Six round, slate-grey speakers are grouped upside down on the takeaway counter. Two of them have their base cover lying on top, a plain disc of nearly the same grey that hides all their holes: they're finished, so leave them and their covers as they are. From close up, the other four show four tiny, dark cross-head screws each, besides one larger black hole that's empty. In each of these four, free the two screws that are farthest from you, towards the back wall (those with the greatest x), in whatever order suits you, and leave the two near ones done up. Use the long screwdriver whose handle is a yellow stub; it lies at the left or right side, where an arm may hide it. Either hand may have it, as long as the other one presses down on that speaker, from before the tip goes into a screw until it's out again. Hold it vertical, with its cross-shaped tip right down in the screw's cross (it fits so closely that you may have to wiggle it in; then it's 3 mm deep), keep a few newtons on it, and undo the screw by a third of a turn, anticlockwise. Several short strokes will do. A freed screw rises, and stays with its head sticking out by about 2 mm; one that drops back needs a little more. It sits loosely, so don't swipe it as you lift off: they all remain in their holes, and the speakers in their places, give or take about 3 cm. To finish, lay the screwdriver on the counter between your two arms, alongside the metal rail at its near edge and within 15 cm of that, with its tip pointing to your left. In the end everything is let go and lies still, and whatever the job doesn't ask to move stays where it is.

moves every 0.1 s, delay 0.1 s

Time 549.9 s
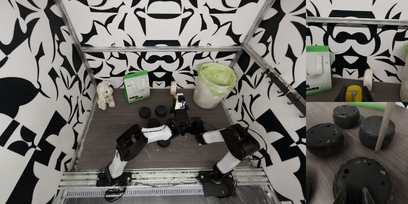C551 R543714368430548553561502579022 L540649380491489599600496509022

R508514492494501496500 L517504496501535501490
R508514492493501496500 L515512498500538503490
R508514492494501496500 L514515499500538504490
R508514492494501496500 L515516496500539504490
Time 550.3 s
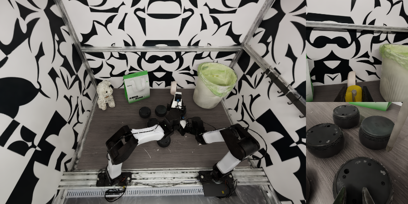C551 R543714368430548553561502579022 L541645379524486596597496475022

R508514492494501496500 L517515492500540503490
R508514492494501496500 L517514489500541503490
R508514492494501496500 L516513487500541502490
R508514492493501496500 L514513485500540502490
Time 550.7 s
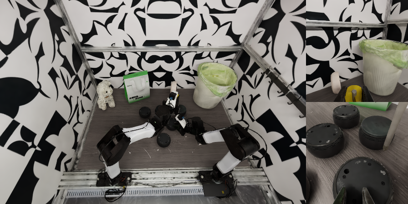C551 R543714368430548553561502579022 L542647380555487582583499444022

R509514492494501496500 L512513484500540502490
R508514492494501496500 L510513482500540503490
R508514491494501496500 L509514482500540503490
R508514491493501496500 L509515482499540503490
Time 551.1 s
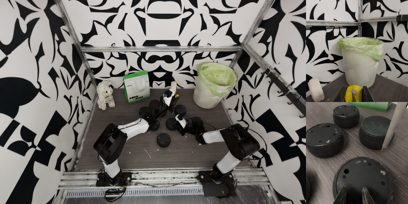C551 R543714368430548553561502579022 L542648378580488559559501419022

R508514492493501496500 L509515484499540502490
R508514492494501496500 L509517487499539502490
R508514492494501496500 L506519489500537503490
R508514492493501496500 L504523494500530502490
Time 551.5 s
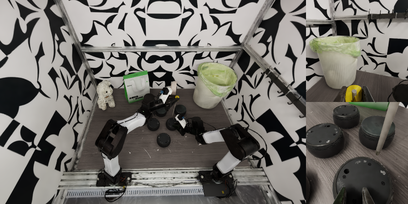C551 R543714368430548553561502579022 L542650376595489528528502404022

R508514492494501496500 L502526499499523502490
R508514492494501496500 L502523499499515501490
R508514492494501496500 L502518499499509501490
R508514492494501496500 L501511499500505500490
